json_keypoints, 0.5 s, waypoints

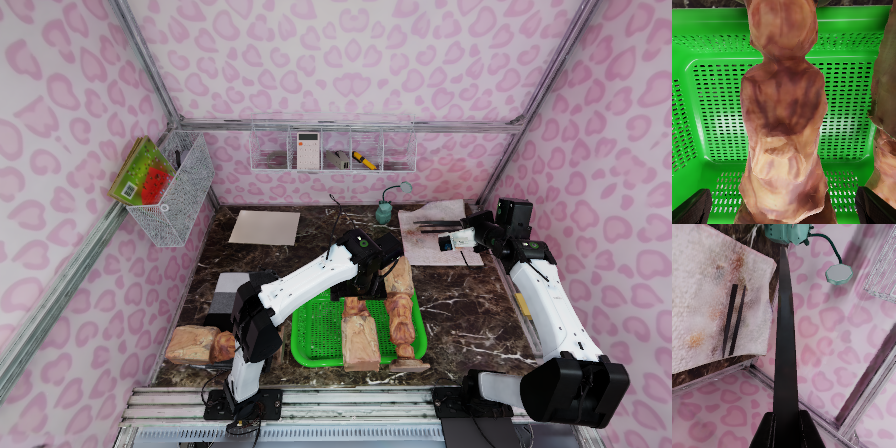R 395 -315 277, 81 9 -57, 52 31 79, 15. L 221 0 183, 8 1 -100, 3 -100 0, 91. Camera -119 52 889, 65 0 -76, -1 -100 -1
{"right": {"points": [297.5, -326.1, 345.6, 386.1, -320.8, 263.0, 404.3, -309.9, 290.5]}, "left": {"points": [211.7, -1.0, 302.6, 223.1, -55.9, 182.8, 219.4, 55.0, 183.1]}}

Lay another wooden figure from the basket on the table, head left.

{"right": {"points": [297.5, -326.1, 345.5, 390.0, -318.3, 268.8, 400.4, -312.0, 284.7]}, "left": {"points": [215.0, -3.1, 247.1, 227.0, -58.8, 127.6, 223.3, 52.8, 127.5]}}
